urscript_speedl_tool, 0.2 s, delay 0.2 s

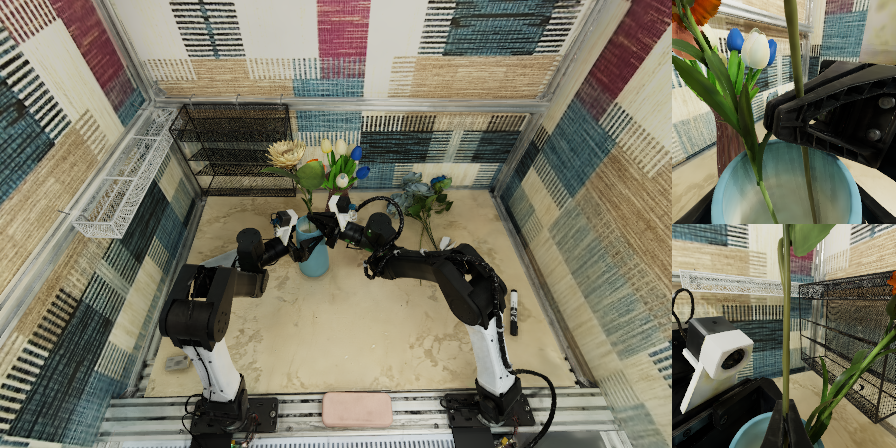R -66 639 535, -92 -19 34, 35 0 94, 3. L -71 695 536, 81 0 58, 58 -1 -81, 77. Camera 884, 0 78 62, 100 0 0

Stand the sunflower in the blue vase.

speedl(in_tool([-0.002, 0.000, -0.001, 0.00, 0.00, 0.00]), a=5) # right
rq_move(253) # right
speedl(in_tool([0.000, 0.000, 0.000, 0.00, 0.00, 0.00]), a=5) # left
rq_move(158) # left
